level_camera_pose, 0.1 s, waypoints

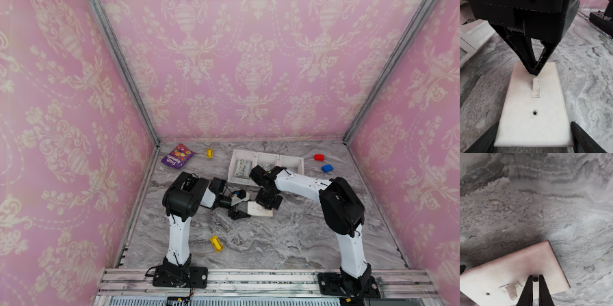R 144 858 411, 0 100 -1, 87 -1 -49, 5. L 61 874 417, 93 36 -9, -8 -4 -100, 70. Camera 897, -2 76 65, 100 3 0
R536715353500600499587499451005 L515718354593536491492496400070

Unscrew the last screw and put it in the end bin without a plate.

R536715353501600499600499505000 L515718354593536492492497400048
